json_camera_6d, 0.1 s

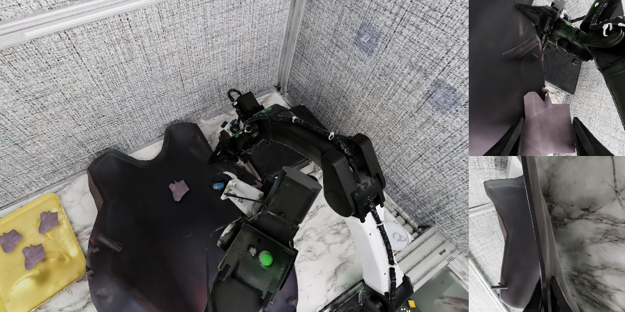R -63 17 747, -78 52 35, 61 49 62, 8. L 68 74 538, 7 -25 97, 44 -86 -25, 51. Camera 752, -1 -53 -85
{"right": {"position": [-0.063, 0.017, 0.747], "rotation": [-0.151, -0.695, 0.703, 0.609, 0.495, 0.620], "gripper": 0.008}, "left": {"position": [0.068, 0.074, 0.538], "rotation": [-0.896, -0.441, -0.052, 0.439, -0.862, -0.255], "gripper": 0.051}}

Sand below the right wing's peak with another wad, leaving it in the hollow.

{"right": {"position": [-0.064, 0.016, 0.747], "rotation": [-0.151, -0.695, 0.703, 0.609, 0.495, 0.620], "gripper": 0.001}, "left": {"position": [0.034, 0.092, 0.542], "rotation": [-0.861, -0.477, -0.178, 0.501, -0.856, -0.128], "gripper": 0.011}}
